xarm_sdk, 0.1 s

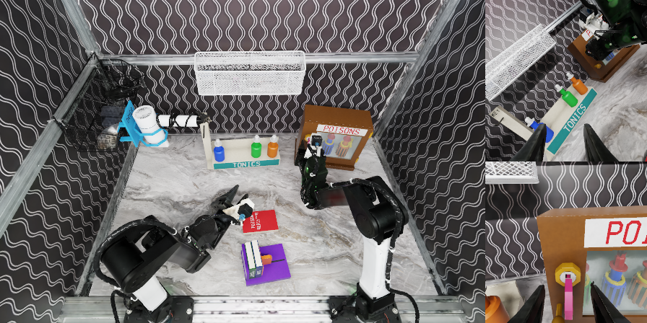R 532 -197 170, 99 -15 0, -15 -99 -3, 48. L 311 64 179, 85 -52 6, -35 -66 -67, 41. Camera -122 51 888, 62 1 -78, 0 -100 -1
right.set_servo_cartesian([531.9, -197.3, 170.5, -84.0, -88.4, -104.6])
right.set_gripper_position(435)
left.set_servo_cartesian([311.0, 64.1, 178.6, -84.4, -48.1, -125.2])
left.set_gripper_position(373)

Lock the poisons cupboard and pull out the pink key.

right.set_servo_cartesian([537.7, -197.2, 165.8, -91.9, -88.7, -96.6])
right.set_gripper_position(437)
left.set_servo_cartesian([310.8, 64.1, 178.8, -84.5, -48.1, -125.3])
left.set_gripper_position(367)
